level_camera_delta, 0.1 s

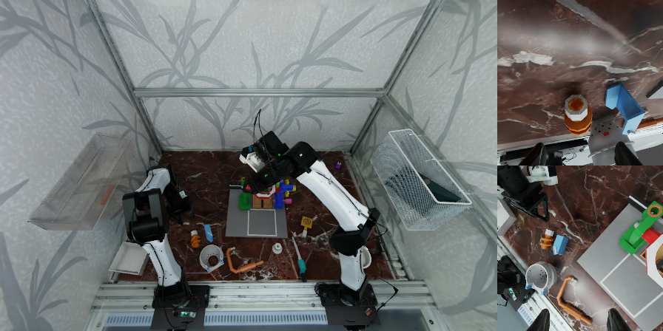R 7 586 393, -52 84 14, 70 33 63, 45. L -259 811 376, 33 87 -36, 93 -23 29, 52. Camera 894, 0 77 64, 100 0 0

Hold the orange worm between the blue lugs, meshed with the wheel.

R484493498510494501501 L500511498497494493501
